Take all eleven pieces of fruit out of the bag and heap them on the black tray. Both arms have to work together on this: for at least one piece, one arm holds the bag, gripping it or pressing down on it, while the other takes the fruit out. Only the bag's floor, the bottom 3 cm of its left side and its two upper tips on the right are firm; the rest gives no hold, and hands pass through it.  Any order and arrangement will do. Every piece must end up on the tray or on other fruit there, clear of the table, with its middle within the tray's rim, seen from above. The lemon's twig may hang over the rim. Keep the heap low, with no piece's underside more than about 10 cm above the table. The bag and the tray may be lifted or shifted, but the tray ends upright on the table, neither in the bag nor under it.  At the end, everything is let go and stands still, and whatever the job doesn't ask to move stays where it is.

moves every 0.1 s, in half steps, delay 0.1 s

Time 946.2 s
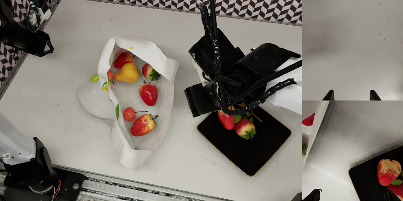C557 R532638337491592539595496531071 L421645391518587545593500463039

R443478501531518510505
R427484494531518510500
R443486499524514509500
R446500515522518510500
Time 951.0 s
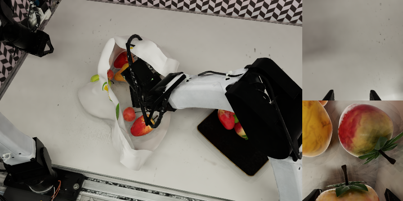C557 R499670368493577563599497515070 L421645391518587545593500463039

R491504496497496505490
R493504495496496503490
R493504495496496503490
R495504497498498500490
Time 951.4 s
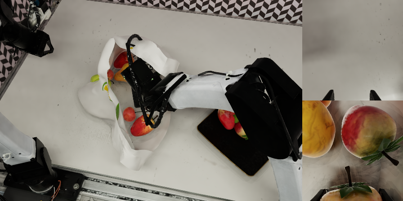C557 R498670368491577563599498516057 L421645391518587545593500463039

R497504496498498500490
R497504496498498500490
R498504498498500500490
R500504498498500500495
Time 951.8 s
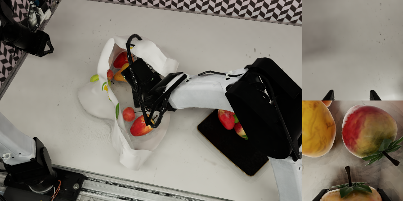C557 R498670368491577563599498517054 L421645391518587545593500463039

R500504498498500500495
R500480490500500500495
R500456482500500500505
R486426462498506498500
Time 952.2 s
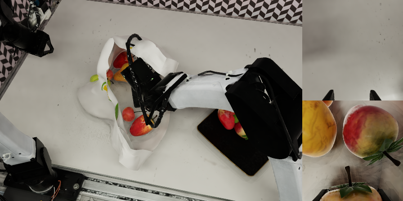C557 R497670368490577562598499517054 L421645391518587545593500463039

R474398444498510498500
R465370419500518500500
R474358401504526499500
R521384404505532495500
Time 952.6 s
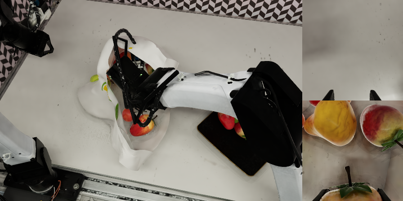C557 R491661360492580560599499516054 L421645391518587545593500463039

R563416416504534491500
R593440426504536489500
R582458449506528489500
R586464452506526491500
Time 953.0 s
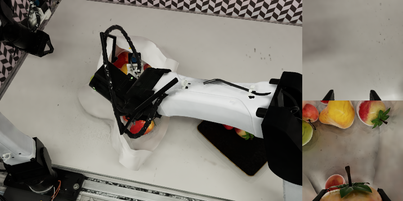C557 R493649347499580560600498504054 L421645391518587545593500463039

R583466445507522493500
R593464436507524493500
R576460452507520495500
R577464458507518496500
